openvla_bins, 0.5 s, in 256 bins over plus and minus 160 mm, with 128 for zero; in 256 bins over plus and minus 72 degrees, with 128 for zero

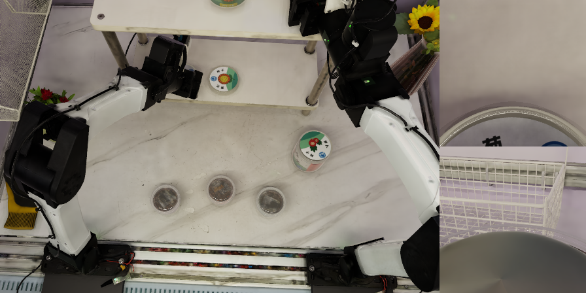R 174 -299 639, -25 -90 36, 97 -23 9, 82. L -97 -183 917, 21 -27 94, 94 31 -12, 82. Camera 868, 0 -36 -93

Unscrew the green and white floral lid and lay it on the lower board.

131 139 125 125 128 128 255 125 133 118 131 129 126 255
